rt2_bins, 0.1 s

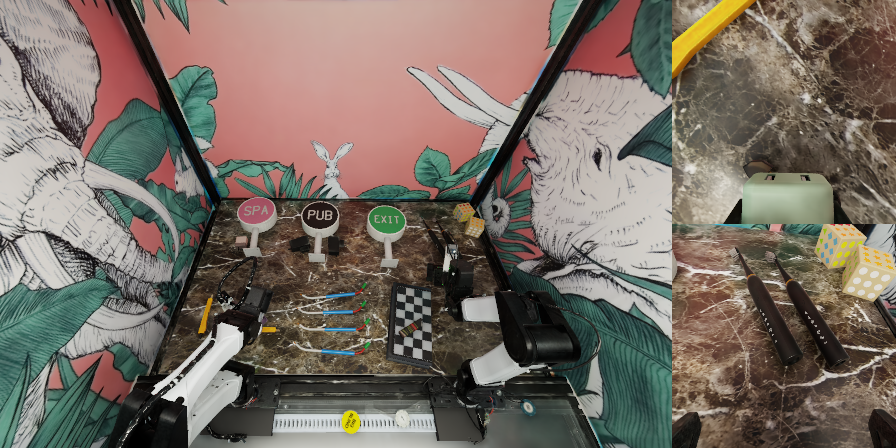R 376 -336 70, 85 -22 -47, -16 -97 18, 97. L 179 337 47, 35 39 -85, 74 -67 0, 41. Camera -118 60 892, 64 -1 -77, 0 -100 1

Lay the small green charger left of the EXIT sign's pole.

0 128 128 128 128 128 128 0 135 117 130 128 127 118 255
